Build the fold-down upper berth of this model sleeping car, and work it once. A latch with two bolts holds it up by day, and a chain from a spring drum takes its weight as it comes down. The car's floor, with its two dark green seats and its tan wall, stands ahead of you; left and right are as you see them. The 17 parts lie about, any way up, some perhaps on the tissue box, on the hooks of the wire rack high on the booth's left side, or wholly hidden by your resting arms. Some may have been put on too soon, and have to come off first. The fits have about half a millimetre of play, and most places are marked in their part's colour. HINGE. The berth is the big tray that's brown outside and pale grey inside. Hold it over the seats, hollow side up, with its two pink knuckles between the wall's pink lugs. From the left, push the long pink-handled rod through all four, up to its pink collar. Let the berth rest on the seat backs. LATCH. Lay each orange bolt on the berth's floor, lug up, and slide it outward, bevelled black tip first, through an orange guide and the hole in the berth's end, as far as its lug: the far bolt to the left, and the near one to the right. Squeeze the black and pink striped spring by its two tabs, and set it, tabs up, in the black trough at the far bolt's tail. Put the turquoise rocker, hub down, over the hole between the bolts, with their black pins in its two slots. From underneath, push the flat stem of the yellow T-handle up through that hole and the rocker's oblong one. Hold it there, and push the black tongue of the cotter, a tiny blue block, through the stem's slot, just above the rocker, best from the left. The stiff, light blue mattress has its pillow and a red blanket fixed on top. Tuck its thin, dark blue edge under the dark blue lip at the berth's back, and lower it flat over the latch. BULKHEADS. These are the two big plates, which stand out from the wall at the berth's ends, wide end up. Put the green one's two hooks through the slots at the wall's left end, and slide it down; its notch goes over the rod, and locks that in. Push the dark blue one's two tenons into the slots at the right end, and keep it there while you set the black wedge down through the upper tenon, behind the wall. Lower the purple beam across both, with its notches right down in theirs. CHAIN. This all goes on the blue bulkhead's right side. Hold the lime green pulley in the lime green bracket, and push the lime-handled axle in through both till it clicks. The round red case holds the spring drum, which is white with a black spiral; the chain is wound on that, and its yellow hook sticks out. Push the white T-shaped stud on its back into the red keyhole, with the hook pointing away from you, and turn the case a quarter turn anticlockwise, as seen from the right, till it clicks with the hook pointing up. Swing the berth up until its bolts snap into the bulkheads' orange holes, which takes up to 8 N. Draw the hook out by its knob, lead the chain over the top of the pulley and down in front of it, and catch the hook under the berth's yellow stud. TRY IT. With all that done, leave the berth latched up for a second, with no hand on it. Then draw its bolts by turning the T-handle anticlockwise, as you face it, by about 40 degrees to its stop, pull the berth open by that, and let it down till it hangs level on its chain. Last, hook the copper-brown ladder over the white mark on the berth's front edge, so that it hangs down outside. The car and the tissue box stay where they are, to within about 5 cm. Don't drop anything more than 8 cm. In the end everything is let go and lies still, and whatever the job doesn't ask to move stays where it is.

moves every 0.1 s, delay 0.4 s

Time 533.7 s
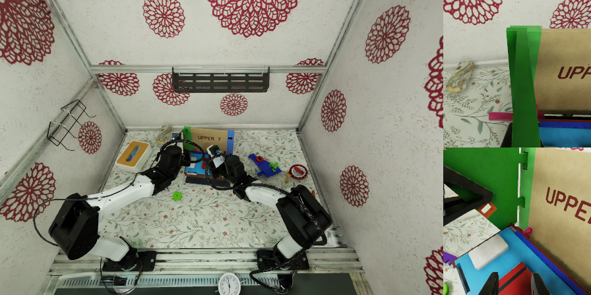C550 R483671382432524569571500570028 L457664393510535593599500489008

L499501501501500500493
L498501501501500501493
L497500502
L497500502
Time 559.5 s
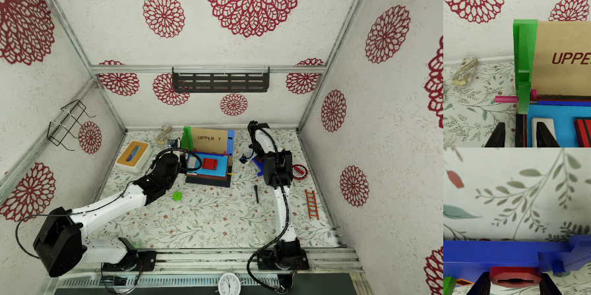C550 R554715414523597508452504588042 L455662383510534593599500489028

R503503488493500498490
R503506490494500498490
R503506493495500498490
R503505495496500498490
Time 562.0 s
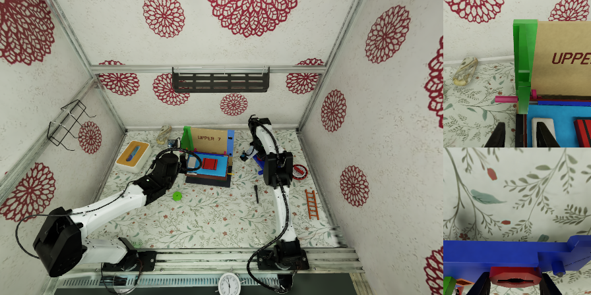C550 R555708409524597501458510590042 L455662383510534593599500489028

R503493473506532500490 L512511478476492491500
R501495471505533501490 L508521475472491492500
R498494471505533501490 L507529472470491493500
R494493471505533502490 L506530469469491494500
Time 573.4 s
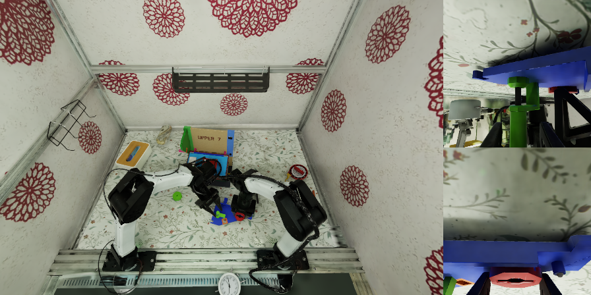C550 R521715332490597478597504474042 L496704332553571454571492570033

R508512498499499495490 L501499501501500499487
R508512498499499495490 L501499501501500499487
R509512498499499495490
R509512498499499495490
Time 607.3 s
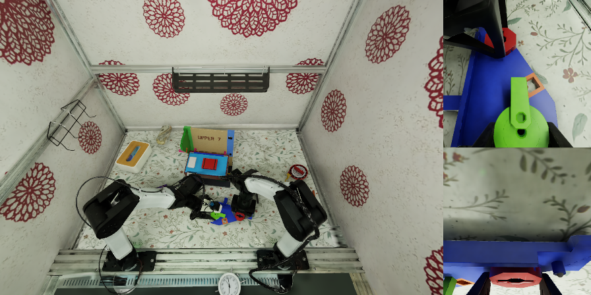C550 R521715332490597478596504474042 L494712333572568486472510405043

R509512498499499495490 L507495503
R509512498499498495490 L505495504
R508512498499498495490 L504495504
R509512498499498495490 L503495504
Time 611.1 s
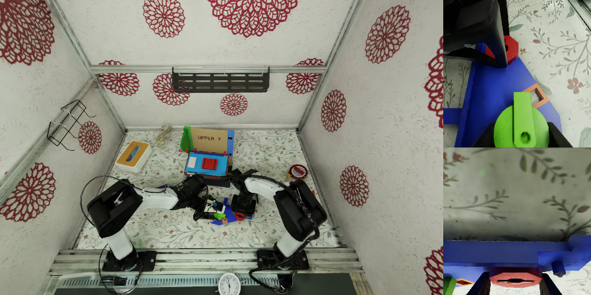C550 R521715332490597478596504474042 L497712333573567486472511405043

R509512498499499495490 L497504497
R509512498499499495490 L497504497
R509512498499498495490 L497504497
R509512498499498495490 L498503497
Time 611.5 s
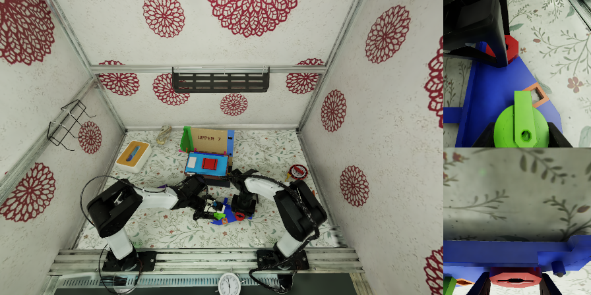C550 R521715332490597478596504474042 L497712333573567486472510405043

R509512498499498495490 L498503498
R509512498499498495490 L498503498
R509512498499498495490 L498503499
R509512498499498495490 L498503499
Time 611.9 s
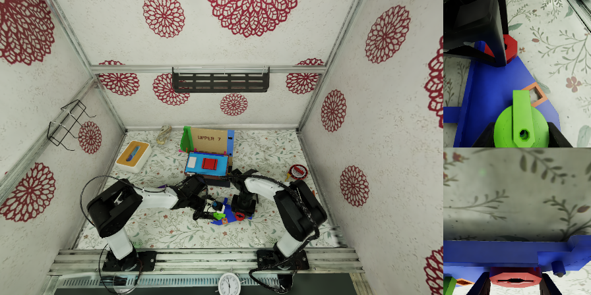C550 R521715332490597478596504474042 L496712333572567485472509405043

R508512498499498495490 L498503499
R508512498499498495490 L499503499
R509512498499498495490 L499503499
R509512498499499495490 L498503499
R509512498499499495490 L498503500
R509512498499498495490 L498502500500499501516
R509512498499498495490 L498502500500499501516
R509512498499498495490 L498502500500499501515
R509512498499498495490 L499502500
R509512498499498495490
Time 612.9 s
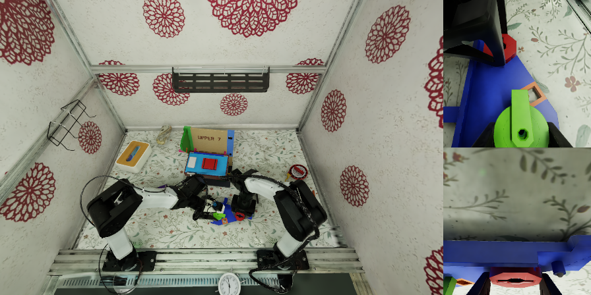C550 R521715332490597478596504474042 L496712333572568485472509405043

R509512498499498495490
R508512498499498495490 L494490501
R509512498499498495490 L488479501
R509512498499498495490 L484469501
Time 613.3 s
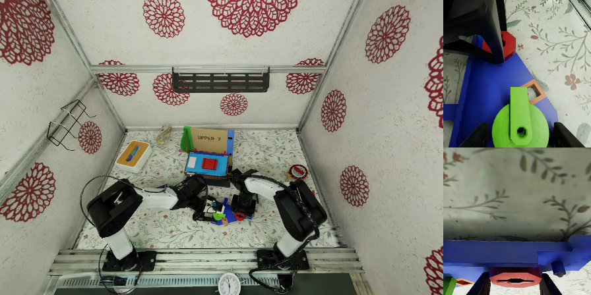C550 R521715332490597478596504474042 L496713333572568485472509404058

R509512498499499495490 L482462503
R508512498499498495490 L488472501
R508512498499498495490 L495482499
R509512498499499495490 L501488498500503498500
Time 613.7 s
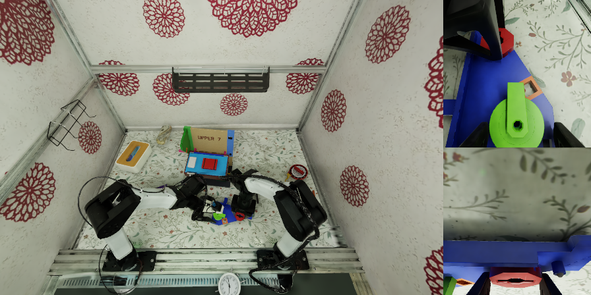C550 R521715332490597478596504474042 L494711333571569485473508404058

R509512498499499495490 L503488500500503497500
R509512498499499495490 L505487502501503496500
R509512498499498495490 L505486503501502496500
R509512498499498495490 L505488503502502496500
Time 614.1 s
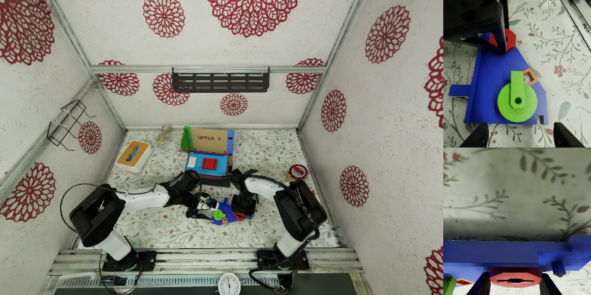C550 R521715332490597478596504474042 L489706333570570487474507404058

R509512498499498495490 L503492502501501497500
R508512498499498495490 L501495500
R509512498499498495490 L501497501
R509512498499499495490 L501498501
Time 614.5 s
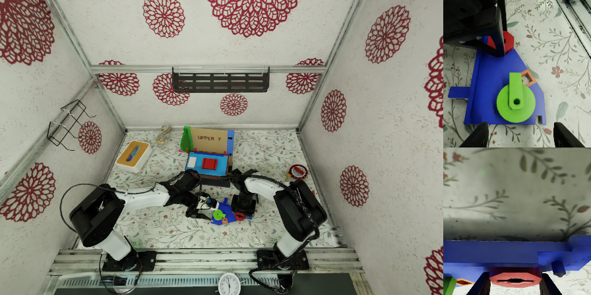C550 R521715332490597478596504474042 L489705333570570485473507404058

R509512498499499495490
R509512498499498495490
R508512498499498495490
R509512498499498495490 L485501503500494500490
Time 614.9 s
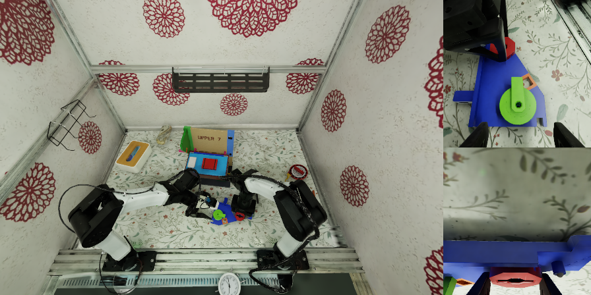C550 R521715332490597478596504474042 L490703333571568485472508404058

R509512498499498495490 L470502505499488501490
R509512498499499495490 L461505505498485502494
R508512498499498495490 L457509505496483503500
R508512498499498495490 L456513505496481504500
R509512498499499495490 L457514504495481504500
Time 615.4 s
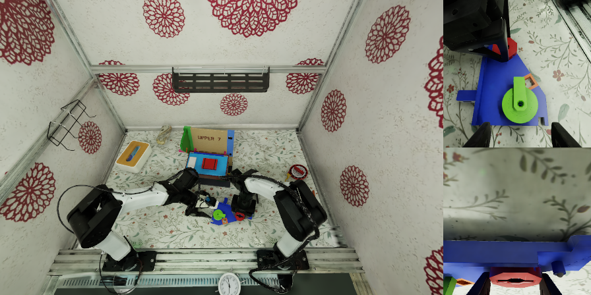C550 R521715332490597478596504474042 L488702334572568487474509404051

R509512498499499495490 L456514504496481505500
R509512498499499495490 L456513505495481505500
R509512498499498495490 L456515504495481505500
R509512498499498495490 L454517502494481506500
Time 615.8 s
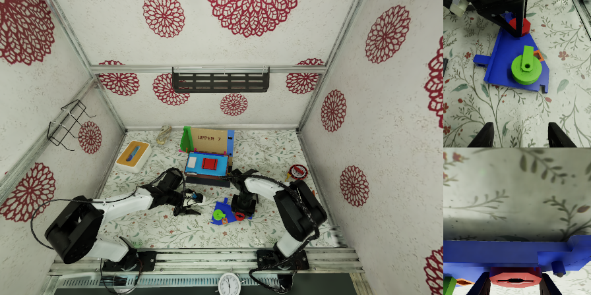C550 R521715332490597478596504474042 L475701336574567499491508401048

R509512498499498495490 L453518500493481506500
R509512498499498495490 L455518500493482506500
R508512498499498495490 L454518499493483505500
R508512498499498495490 L454518498492483505500
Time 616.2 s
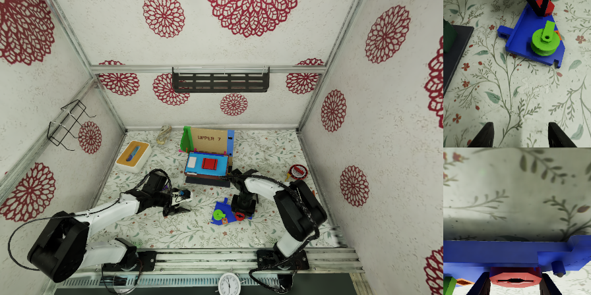C550 R521715332490597478596504474042 L462701340573567513510508401048

R509512498499499495490 L456518496493484505500
R509512498499499495490 L458517494493485505500
R509512498499499495490 L459517494493486504500
R509512498499498495490 L461517494493486504500
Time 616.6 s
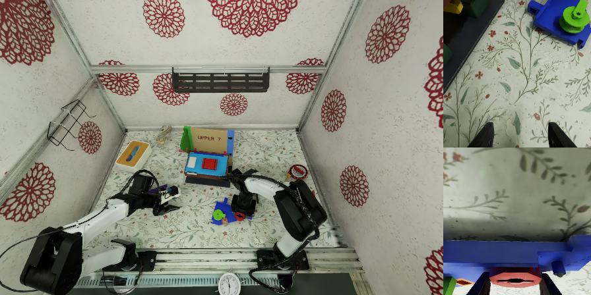C550 R521715332490597478596504474042 L448702343568569526530506405048

R509512498499498495490 L474516492493491503500
R509512498499498495490 L480515490493494502500
R509512498499498495490 L482514491494494502500
R509512498499498495490 L481513492494493502500
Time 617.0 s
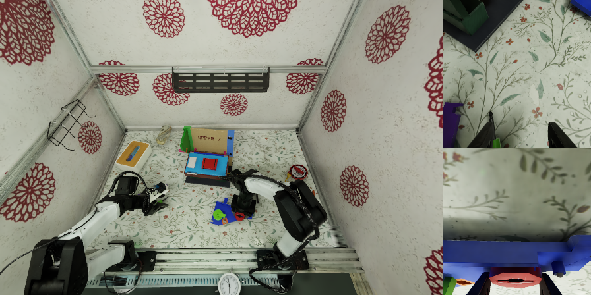C550 R521715332490597478596504474042 L434703346560571537548505413048

R509512498499498495490 L485512493494495501500
R509512498499498495490 L488512493494496501500
R508512498499498495490 L490511493495497501500
R508512498499498495490 L492510494495497501500
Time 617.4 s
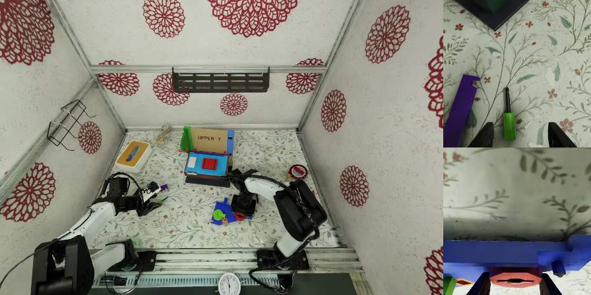C550 R521715332490597478596504474042 L426704346555573541557504418048

R509512498499498495490 L492510495495497501500
R509512498499499495490 L491510495495497501500
R509512498499499495490 L492509496495497501500
R509512498499498495490 L495508496496498501500
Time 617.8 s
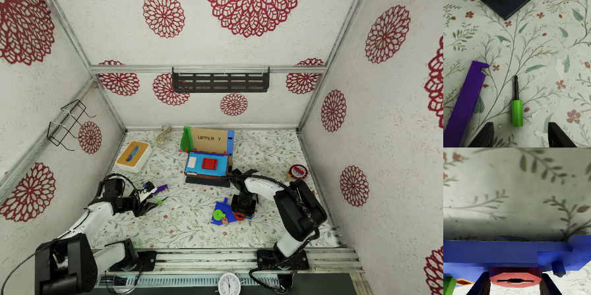C550 R521715332490597478596504474042 L422705346552573543561503421048

R509512498499498495490 L498507496496499501500
R509512498499498495490 L498507496496499501500
R509512498499498495490 L498507496496499501500
R509512498499498495490 L498507496496499501500
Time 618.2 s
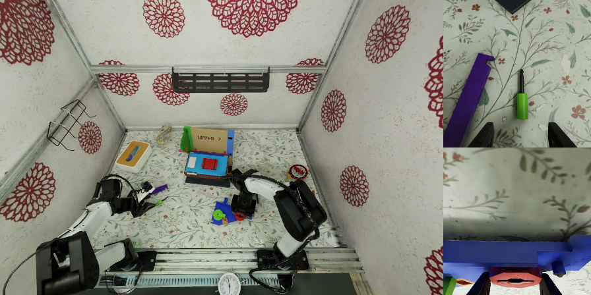C550 R521715332490597478596504474042 L419706346551574544564502423048

R508512498499498495490 L498507496497499501500
R508512498499498495490 L498505497
R509512498499498495490 L499504498
R509512498499499495490 L500503498
R509512498499499495490 L501503498
R509512498499498495490 L501502498
